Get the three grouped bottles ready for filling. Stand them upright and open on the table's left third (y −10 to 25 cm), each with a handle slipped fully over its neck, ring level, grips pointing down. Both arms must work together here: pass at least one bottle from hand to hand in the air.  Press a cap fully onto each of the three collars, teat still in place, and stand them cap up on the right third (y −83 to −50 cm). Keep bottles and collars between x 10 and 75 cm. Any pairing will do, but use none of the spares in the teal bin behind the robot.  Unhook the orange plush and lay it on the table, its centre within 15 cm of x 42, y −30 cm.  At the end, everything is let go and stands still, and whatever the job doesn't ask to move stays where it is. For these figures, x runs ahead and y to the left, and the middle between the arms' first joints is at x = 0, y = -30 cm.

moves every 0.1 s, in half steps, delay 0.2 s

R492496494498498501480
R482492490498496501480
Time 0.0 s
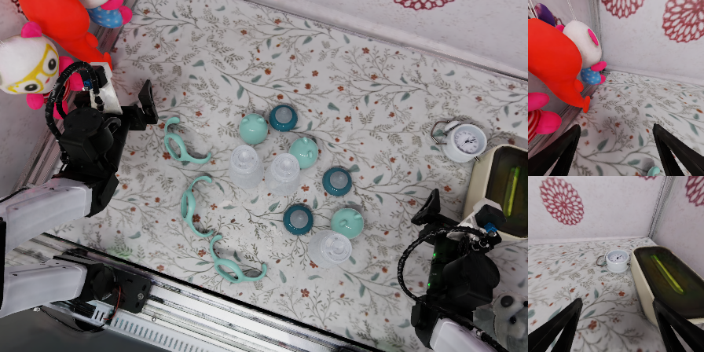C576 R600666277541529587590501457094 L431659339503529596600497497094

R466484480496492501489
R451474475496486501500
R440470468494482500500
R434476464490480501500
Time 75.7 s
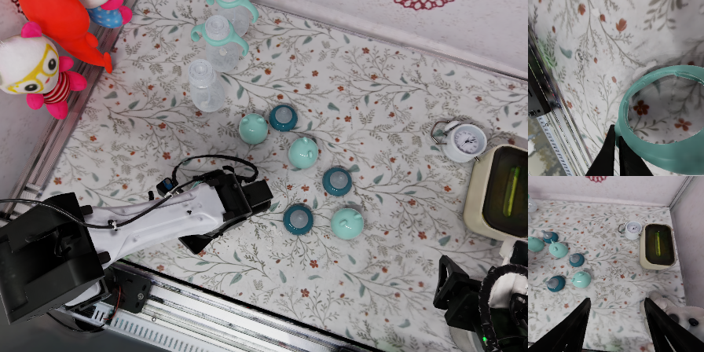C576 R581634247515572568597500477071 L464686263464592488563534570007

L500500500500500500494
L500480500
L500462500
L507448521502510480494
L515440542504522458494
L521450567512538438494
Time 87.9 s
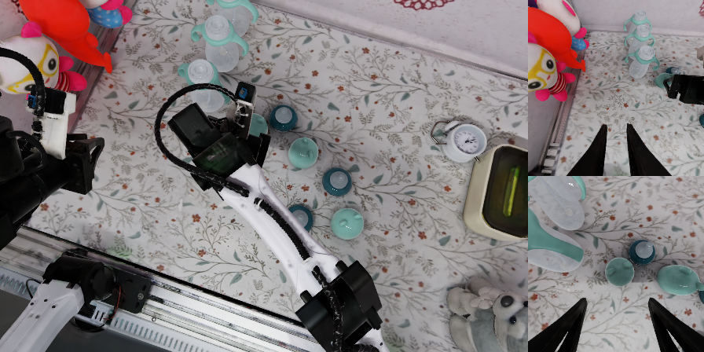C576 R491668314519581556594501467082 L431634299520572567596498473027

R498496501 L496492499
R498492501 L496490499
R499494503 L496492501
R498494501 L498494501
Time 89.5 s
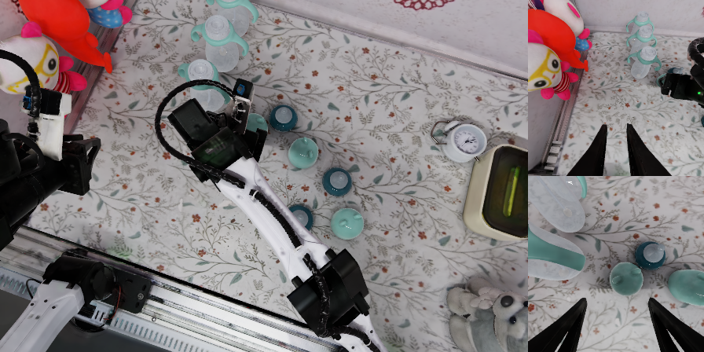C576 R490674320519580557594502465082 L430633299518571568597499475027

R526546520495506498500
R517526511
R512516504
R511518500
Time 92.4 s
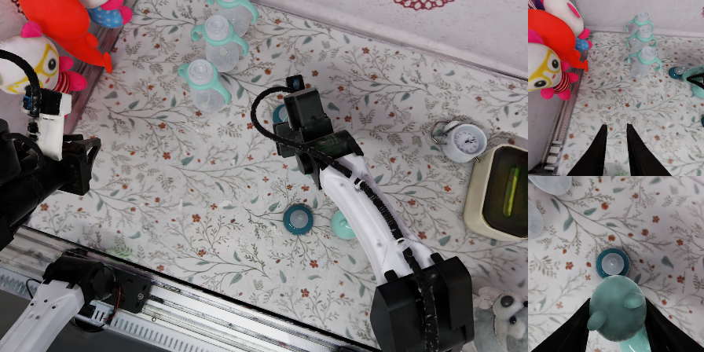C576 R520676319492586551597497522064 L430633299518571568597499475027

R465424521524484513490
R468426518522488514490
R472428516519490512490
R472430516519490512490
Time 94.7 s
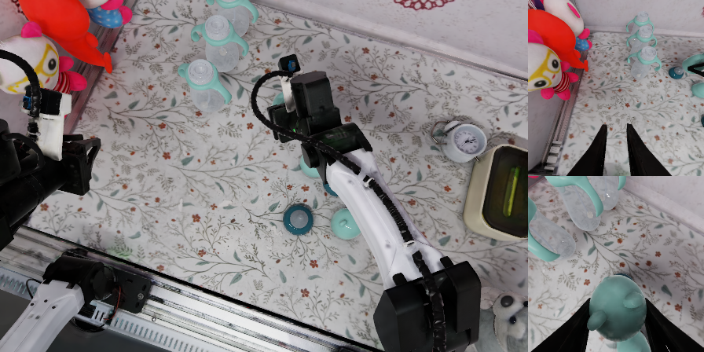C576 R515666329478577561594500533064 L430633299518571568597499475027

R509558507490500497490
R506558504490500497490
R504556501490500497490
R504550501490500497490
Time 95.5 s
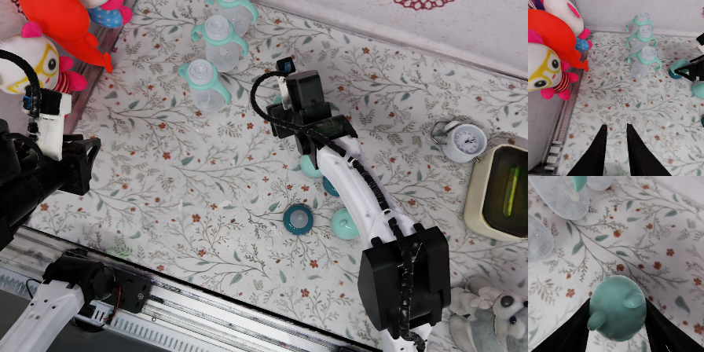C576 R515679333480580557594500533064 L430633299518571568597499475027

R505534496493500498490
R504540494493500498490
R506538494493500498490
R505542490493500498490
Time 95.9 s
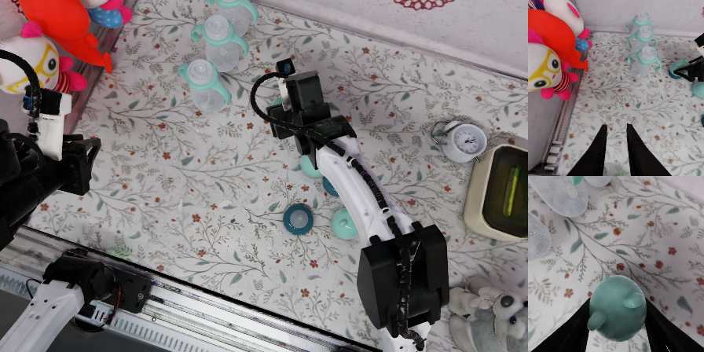C576 R515680333481581556594500533064 L430633299518571568597499475027

R506546487491500499490
R507548485490500497490
R507550485490500497490
R507550483490500497490
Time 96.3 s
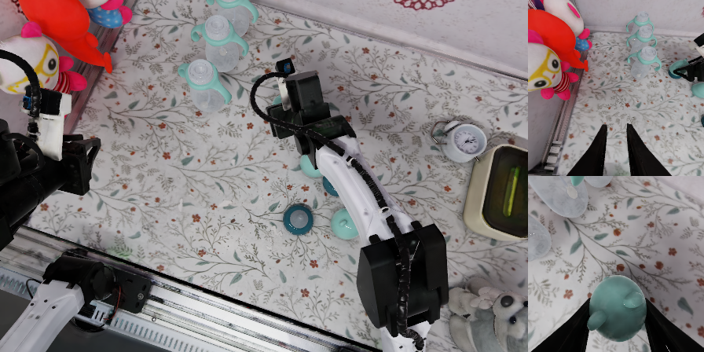C576 R515680334480580556594500533064 L430633299518571568597499475027

R507550483490500497490
R507550483489500498490
R509550482489500498490
R508550480489500498490
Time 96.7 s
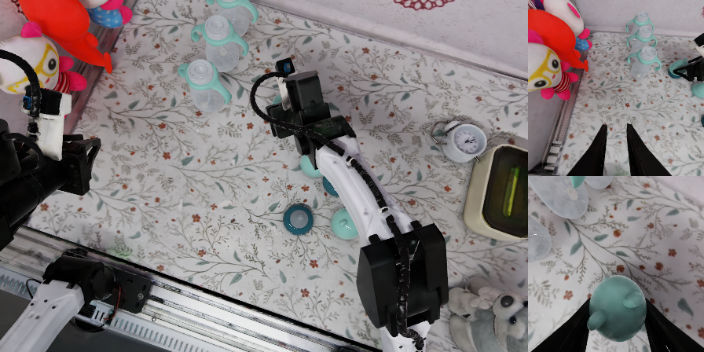C576 R515680334480580557594500533064 L430633299518571568597499475027

R508550480489500498490
R509548478486500496490
R510548475483500495490
R510548475483500495490
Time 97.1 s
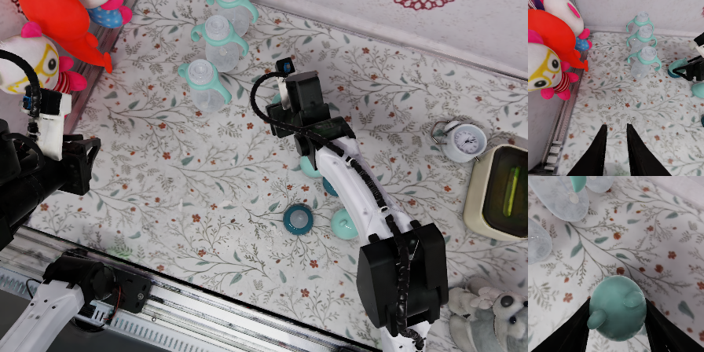C576 R515680335480578559594500533064 L430633299518571568597499475027

R510548475483500495490
R510546475483500495490
R510546475483500495490
R500500500500500500490
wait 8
R500480500503500501490
R500458500
R502420495507500502490
R503384490510500503490
R511388464507500502490
R515380452510500503490
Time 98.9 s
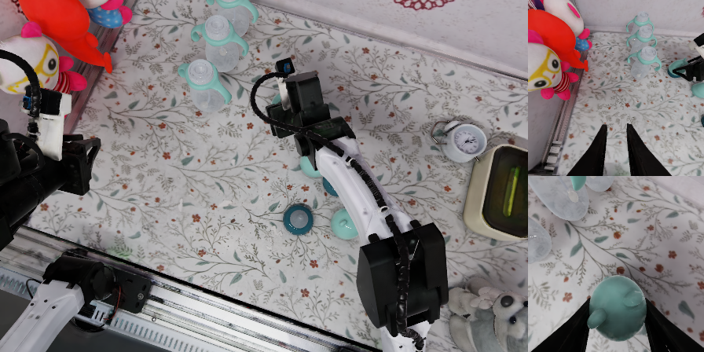C576 R515681334480580557594500533064 L430633299518571568597499475027

R514384455512500504490
R508384476517500507490
R499390503522500507490
R495396517524500507490
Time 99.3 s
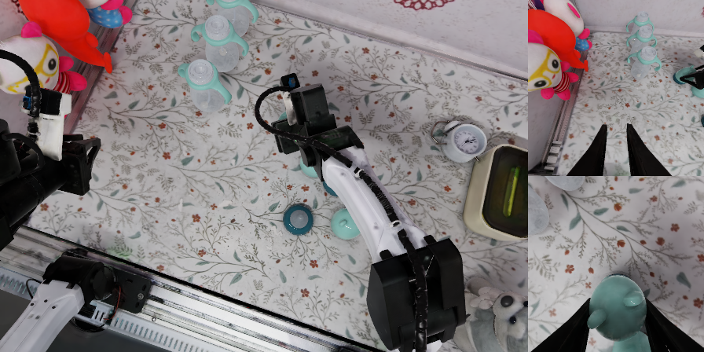C576 R518680323483585549594500533064 L430633299518571568597499475027

R493396524526500508490
R493396524526500508490
R493396524526500508490
R493392528526500508490
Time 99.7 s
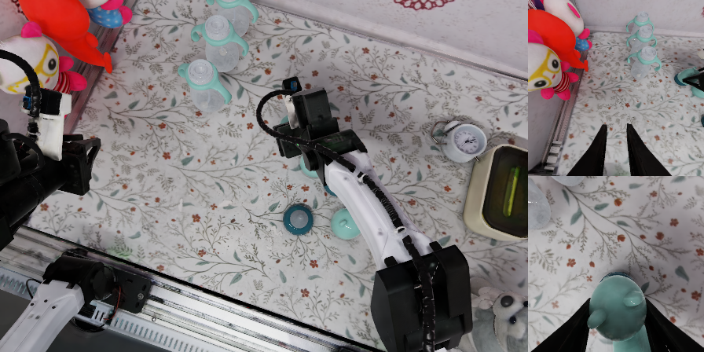C576 R519680321483586548594500533064 L430633299518571568597499475027

R493394528526500508490
R492410526522500507490
R493436524517500505490
R494462519512500504490
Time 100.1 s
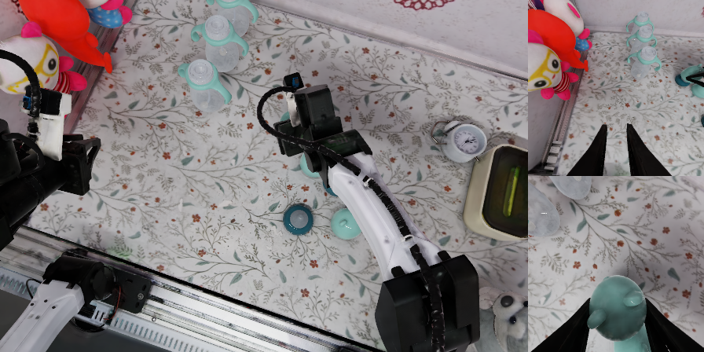C576 R519673321482583552594500533064 L430633299518571568597499475027

R497488510
hold
R499504498
R499504498
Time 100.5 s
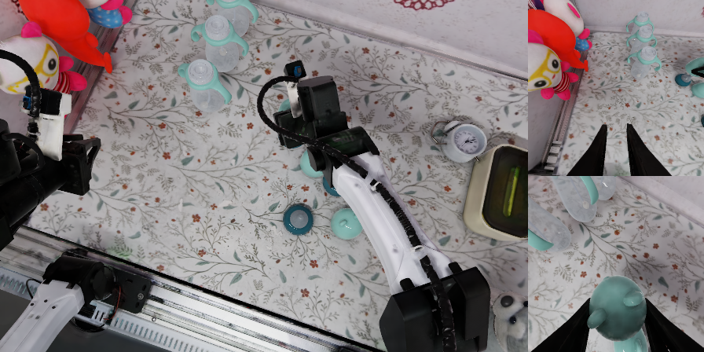C576 R518666324480579558594500533064 L430633299518571568597499475027

R501506497
R501506497
R501506497
R501506496
R501506496
R501506496
R501506496
R501504497
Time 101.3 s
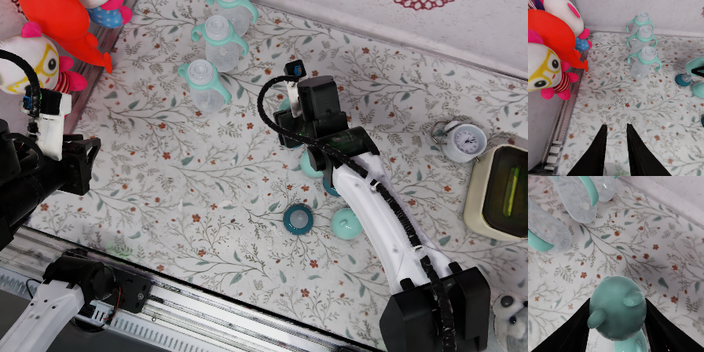C576 R518666325480579558594500533064 L430633299518571568597499475027

hold
hold
hold
R506498481502488499490
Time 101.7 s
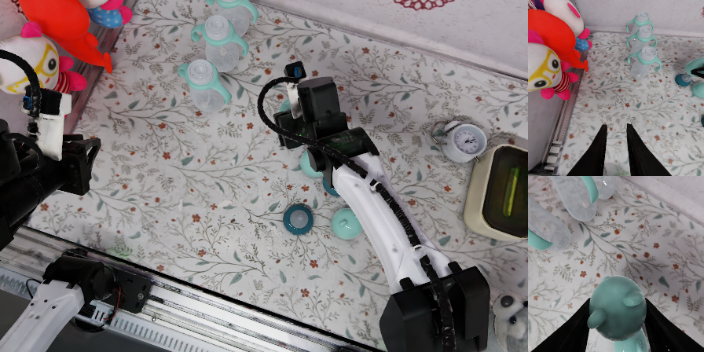C576 R518667324480579558594500533064 L430633299518571568597499475027

R513498464501476497490
R521496440505460496490
R524486434509450497490
R515484446510452499490
R503484461511456500490
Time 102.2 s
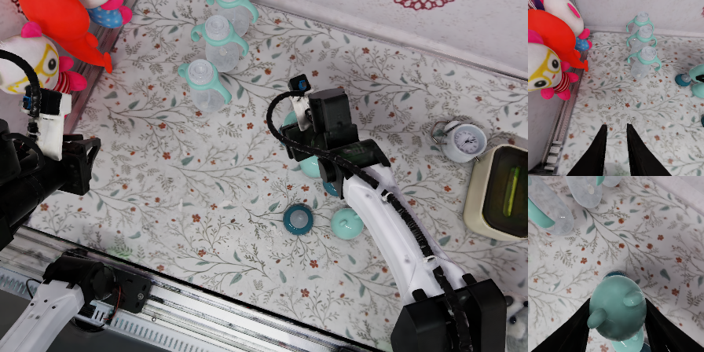C576 R522669317475581554590500543064 L430633299518571568597499475027

R492490482509468501490
R488500489504478501490
R488500496503488501490
R491500499503492501490
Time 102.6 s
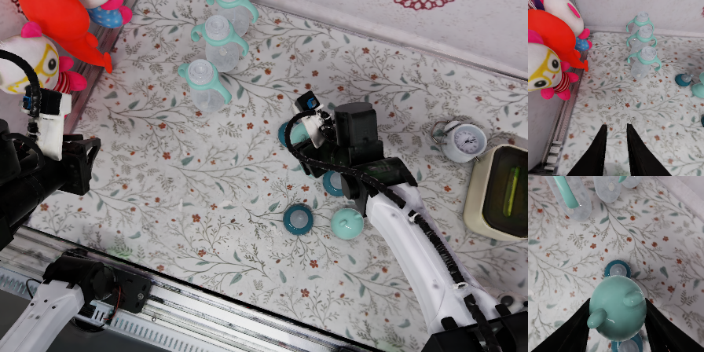C576 R524666310466578552582498557064 L430633299518571568597499475027

R493502498
R495502498
R497502499
hold
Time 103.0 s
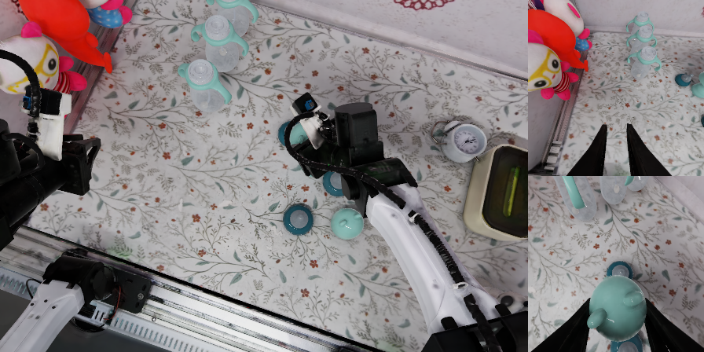C576 R524666310464578551580498560064 L430633299518571568597499475027

hold
hold
hold
R493504517
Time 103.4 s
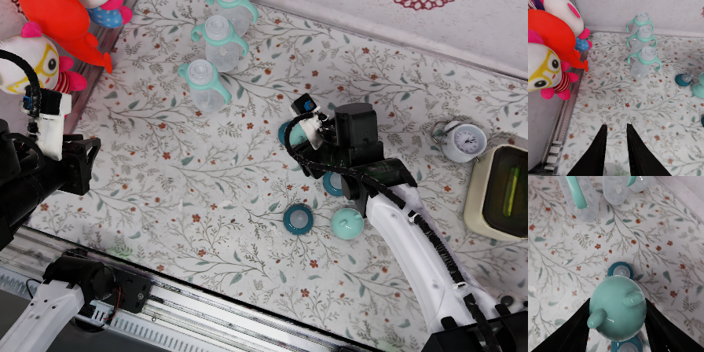C576 R523666310463577551579498561064 L430633299518571568597499475027

R487508536502500499490
R480510558
R475522572503500501490
R479544556496500499490
R485562535490500497490
R491568516486500496490
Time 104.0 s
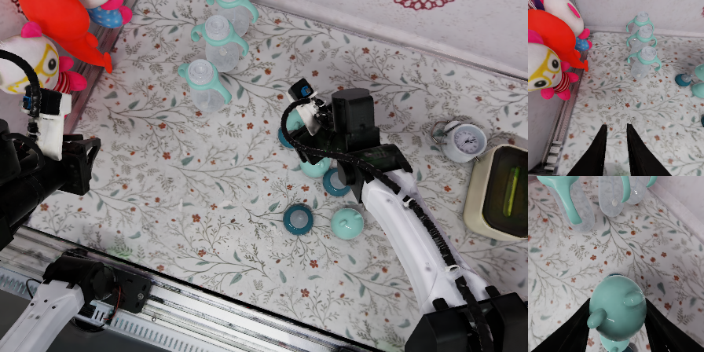C576 R521665318462575554579496561064 L430633299518571568597499475027

R493568509486500496490
R493564505486500496490
R495560504489500498490
R495546504490500497490
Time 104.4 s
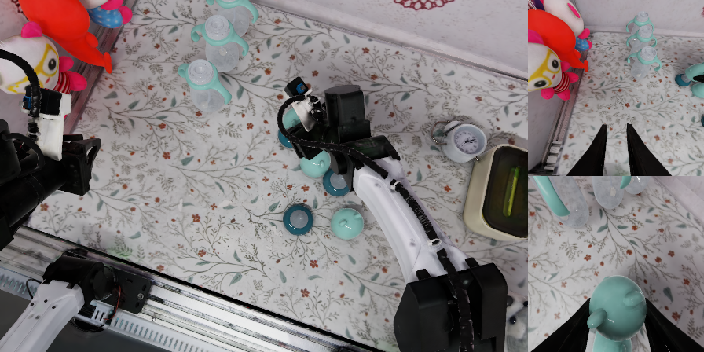C576 R521672321463577551579498561064 L430633299518571568597499475027

R493534505493500498490
R493524505
R493522505
R493522505
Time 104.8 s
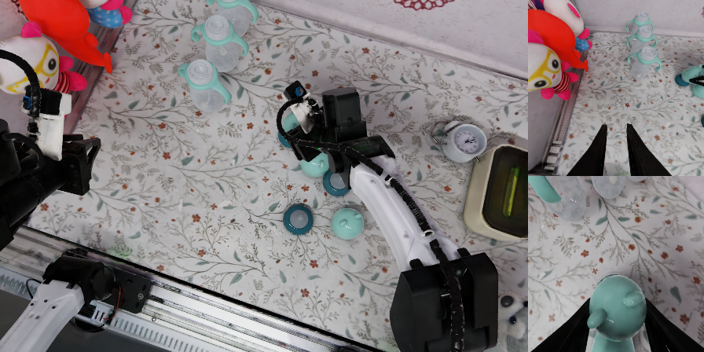C576 R521676321463579549579499561064 L430633299518571568597499475027

R493522505
R494520502
R495518498
R497508497
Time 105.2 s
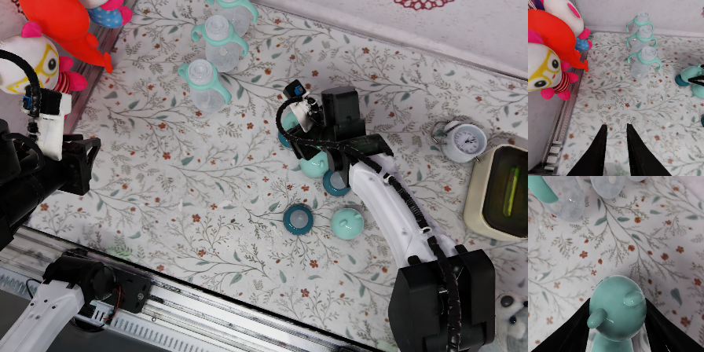C576 R521677322463579549579499561064 L430633299518571568597499475027

hold
hold
hold
R504502499
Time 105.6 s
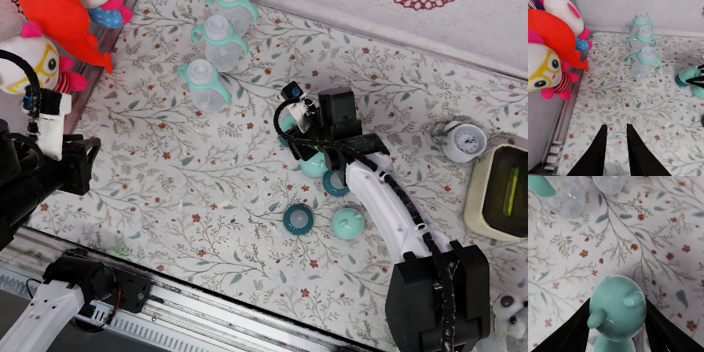C576 R520679322463580547579500562064 L430633299518571568597499475027

hold
hold
hold
R502506499
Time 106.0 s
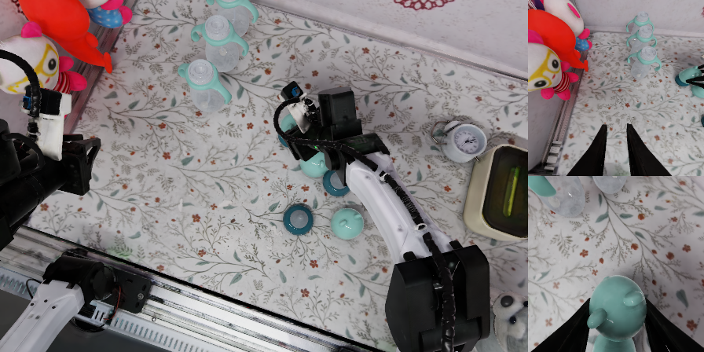C576 R520679321463580547579500562064 L430633299518571568597499475027

R502512499497502499490
R502516499
R502520499
R502520499496502499490
R502520499
R502518499
R502518499497500499490
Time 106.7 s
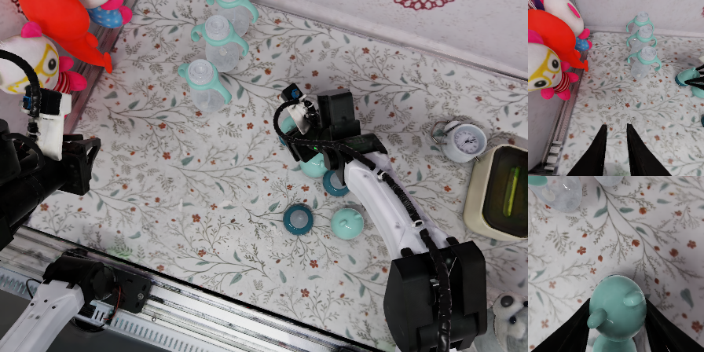C576 R520681321464581546579501561064 L430633299518571568597499475027

R501522497
R503526497
R504528494495500498490
R504532492493500498490
R505532490493500498490
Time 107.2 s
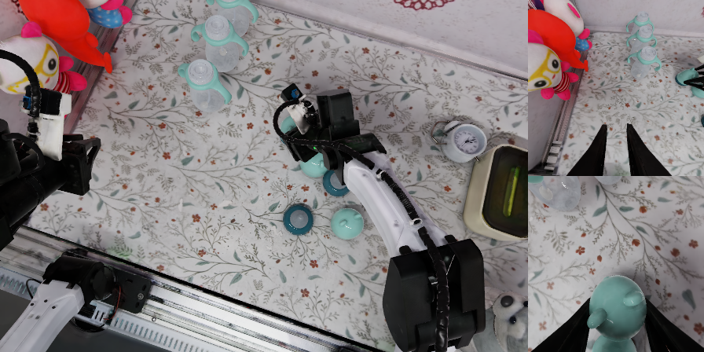C576 R520682321464581546579501561064 L430633299518571568597499475027

R505532490493500498490
R504532488493500498490
R504532488493500498490
R504532488493500498490
R504532488493500498490
R506530487493500498490
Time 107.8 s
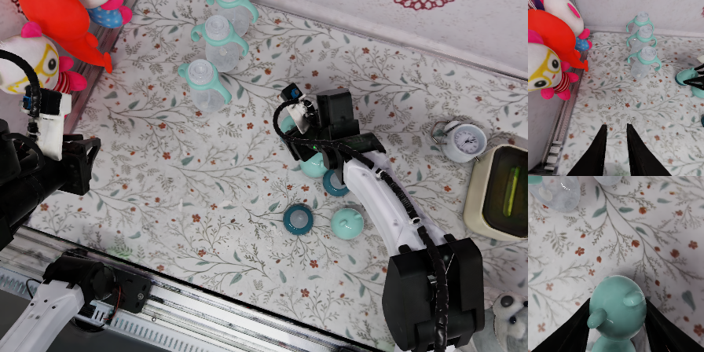C576 R520682322464581546579500561064 L430633299518571568597499475027

R505530485492500496490
R507530483490500497490
R506528481490500497490
R507526483490500497490
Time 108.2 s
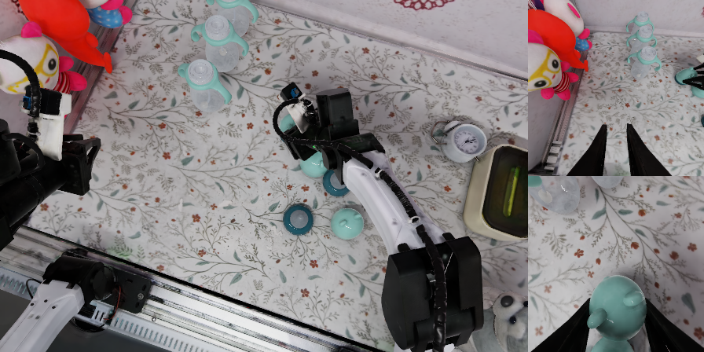C576 R520682323463580547579500561064 L430633299518571568597499475027

R505518483490500497490
R505518483490500497490
R505518483490502497490
R505518483490502497490
R507518485490502497490
R507518483490500497490
R505518483490500497490
R505518483490500497490
R505518483490502497490
R507518483490502497490
R505498485495502498490
R504480488499500498490
R503444490506500500490
R502408495511500502490
R504382488516502503490
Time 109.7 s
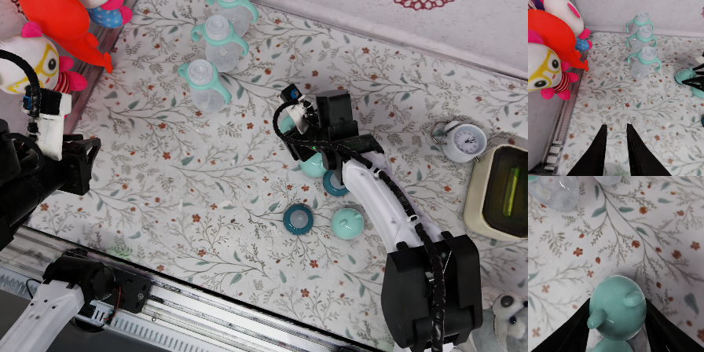C576 R520683322463580547579500562064 L430633299518571568597499475027

R505358485521502505490
R508362476523502505490
R510370473524502507490
R507386478524500507490
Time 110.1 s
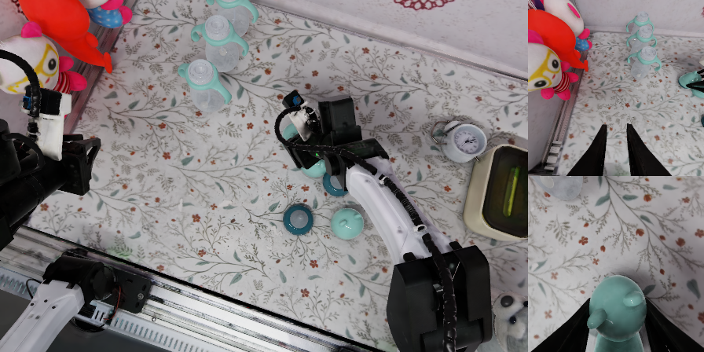C576 R521681316465583543579502561064 L430633299518571568597499475027

R504402488521500505490
R498408507524500507490
R494406519525500506490
R492402526528500507490
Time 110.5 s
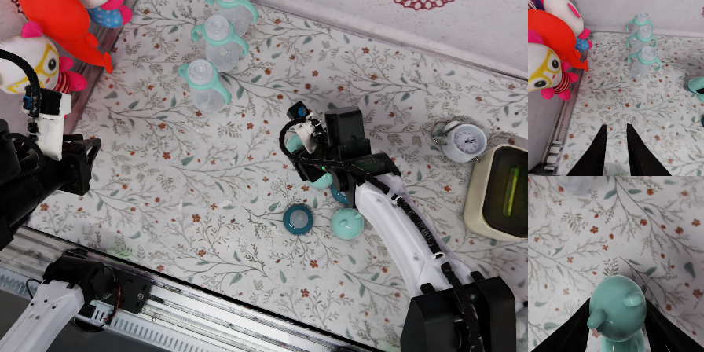C576 R523678308466584542579502561064 L430633299518571568597499475027

R492398530528500507490
R492398530528500507490
R492396530528500507490
R492402530528500507490
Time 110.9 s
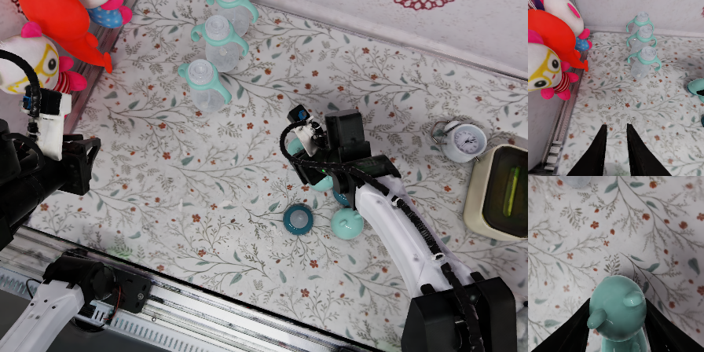C576 R524679307466585541579503561064 L430633299518571568597499475027

R493418528524500507490
R493444524518500504490
R494468519512500504490
R498488511
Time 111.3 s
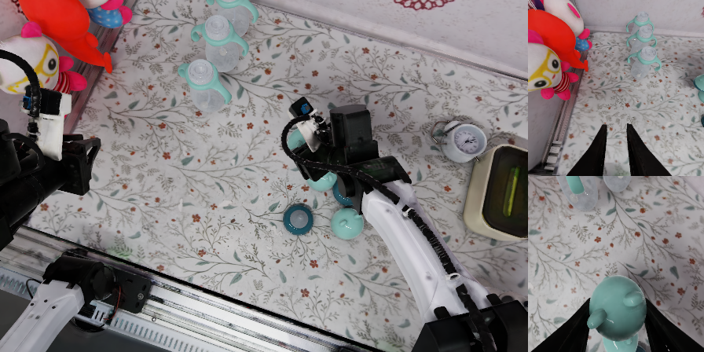C576 R523669309464580548579499561064 L430633299518571568597499475027

R499498504
hold
hold
hold
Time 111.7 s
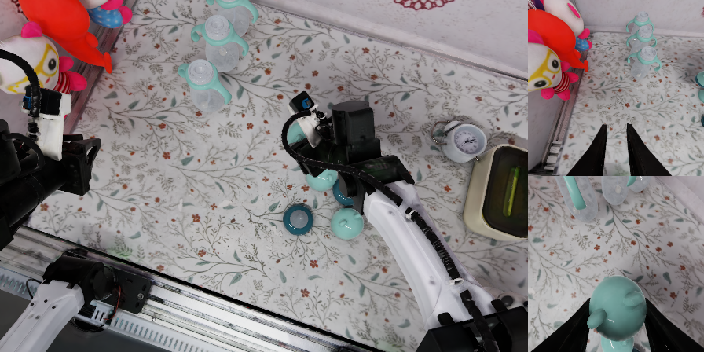C576 R523666311463578551579497561064 L430633299518571568597499475027

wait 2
R519496493498506501490
R540492486496514499490
R577482473496530499490
R608480456493540498490
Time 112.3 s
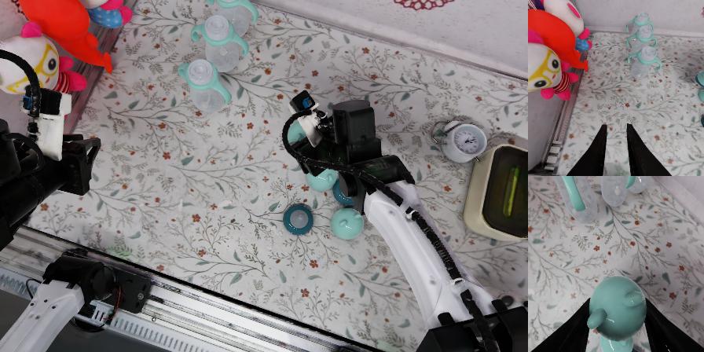C576 R523666312463577552580497560064 L430633299518571568597499475027

R639488443490554497490
R657496441489560498490
R668520435484566497490
R668536430482566498490
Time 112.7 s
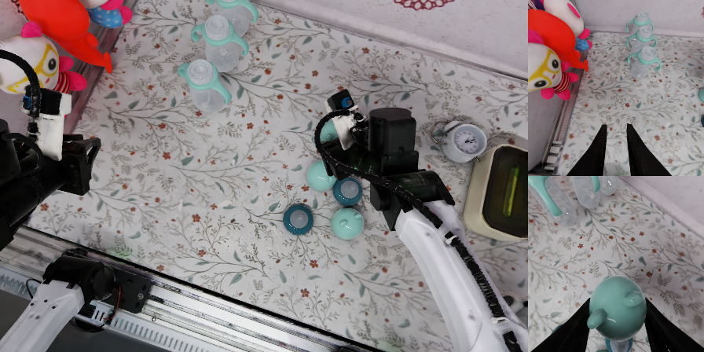C576 R540659308473576560590498543064 L430633299518571568597499475027

R661560429481566500490
R656572431483566500490
R638582439485560501490
R621584451489556500490
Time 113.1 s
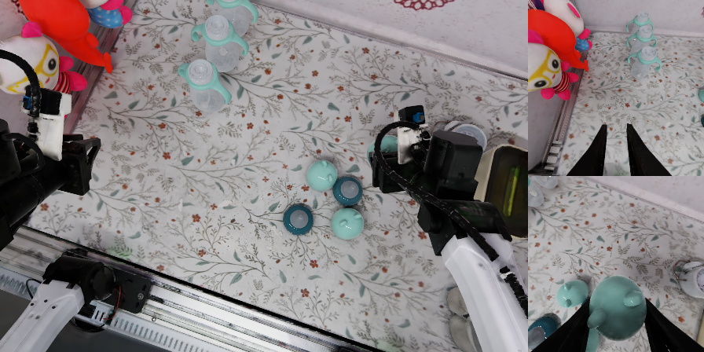C576 R567661299493579561599501510064 L430633299518571568597499475027

R587584465495542498490
R562588478497532497490
R533590486495520498490
R519586489493512498490
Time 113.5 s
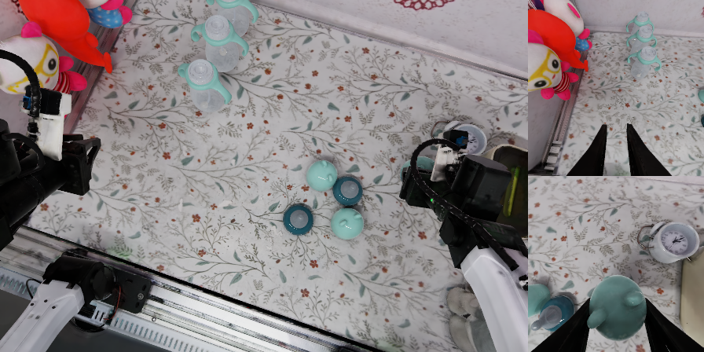C576 R584671292508581559599502483064 L430633299518571568597499475027

R512570492495508498490
R509558490495504498490
R509548488494504496490
R505542485492504496490
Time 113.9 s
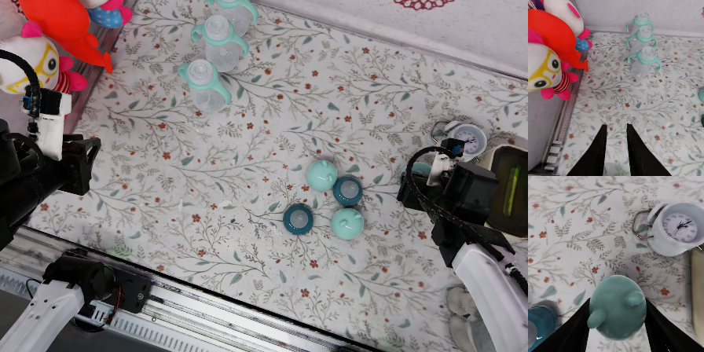C576 R587679292511580558598503478064 L430633299518571568597499475027

R505538483490504497490
R504538482489504498490
R503540480489504498490
R503540480487502498490
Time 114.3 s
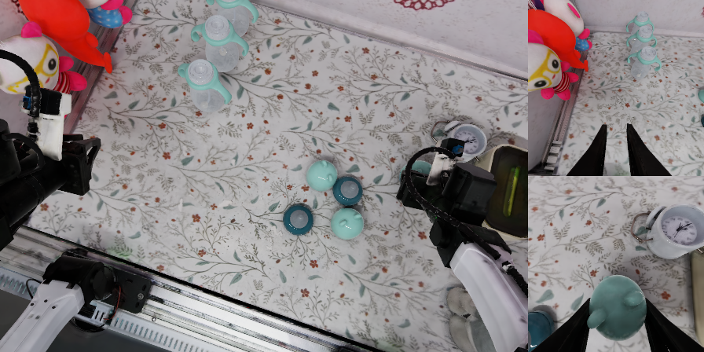C576 R587680293512579560598502478064 L430633299518571568597499475027

R502536480489502500490
R499524485491502499490
R499510492
R499510492
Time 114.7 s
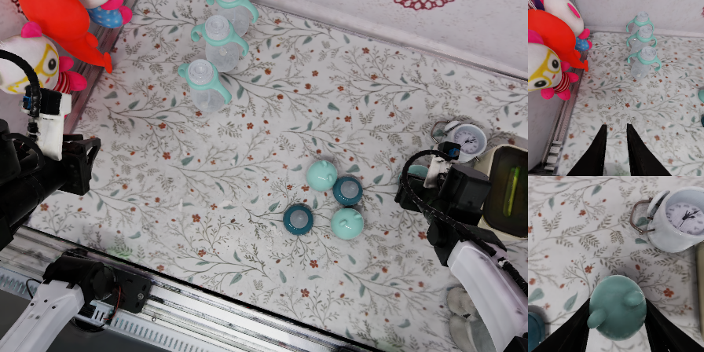C576 R588683292513581557597501477064 L430633299518571568597499475027

R499510492
R497508492
R497508492
R497508492
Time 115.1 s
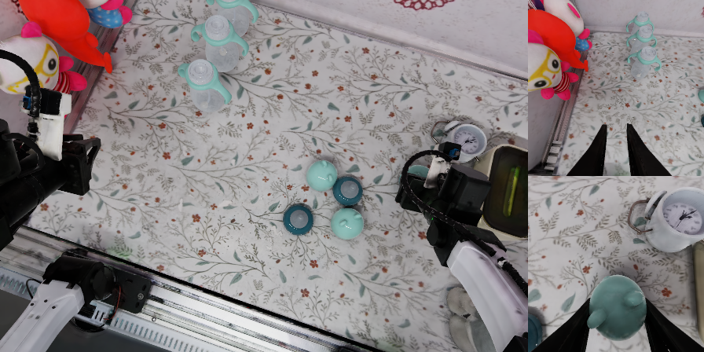C576 R588683292514581557597500476064 L430633299518571568597499475027

R497508492
R497508492
R497508492
R497508492
R499508492
R499508492496500501520
R499508492496500501520
R497508492496500501518
R500492506
R503474522512498498500
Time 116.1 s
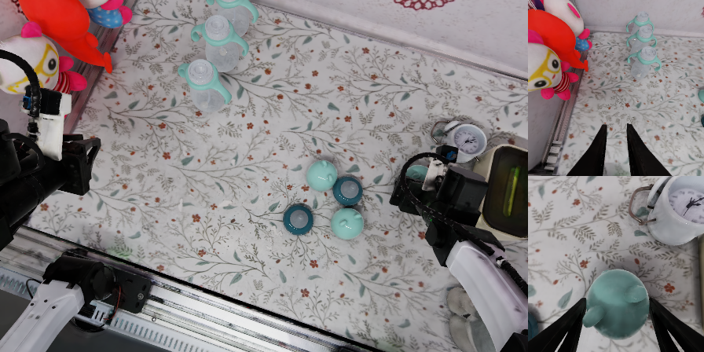C576 R588686289513584553597500476082 L430633299518571568597499475027

R504472524514498497500
R504472524514498497500
R502456516512498498500
R500440506510498499500
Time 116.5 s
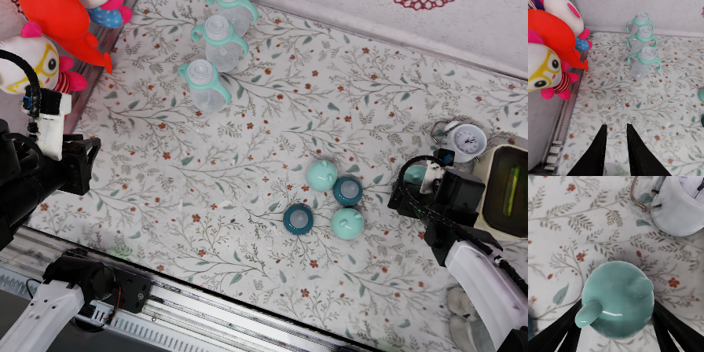C576 R587688288513585551597500476082 L430633299518571568597499475027

R492410488509496497500
R483388470507492495500
R452382449506478492500
R423388432500464489500
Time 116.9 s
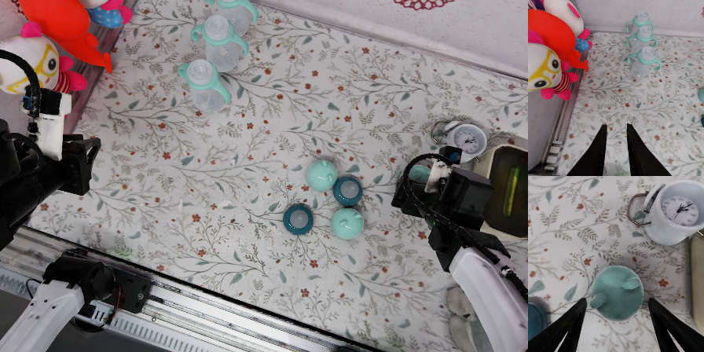C576 R587680288514582556597500476082 L430633299518571568597499475027

R378420437492444488500
R348456441480430490500
R334498467464422489500
R335510494460420489500
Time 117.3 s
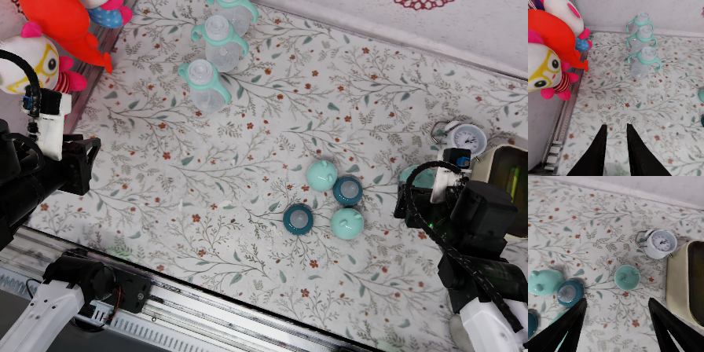C576 R576658282509576564600494493082 L430633299518571568597499475027

R357516527462430488500
R379530540460438489500
R416538538463454490500
R438538534468464492500
